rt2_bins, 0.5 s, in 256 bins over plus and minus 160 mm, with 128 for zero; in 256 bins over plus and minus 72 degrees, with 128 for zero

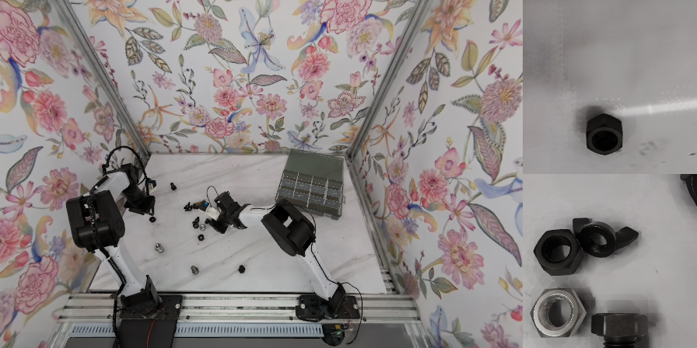R 321 141 16, 19 65 -73, 94 -33 -4, 15. L 343 416 65, -1 0 -100, -12 -99 0, 38. Camera -135 -69 899, 64 0 -77, 0 -100 0

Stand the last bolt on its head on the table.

0 88 48 152 76 145 136 231 118 63 139 128 128 79 154
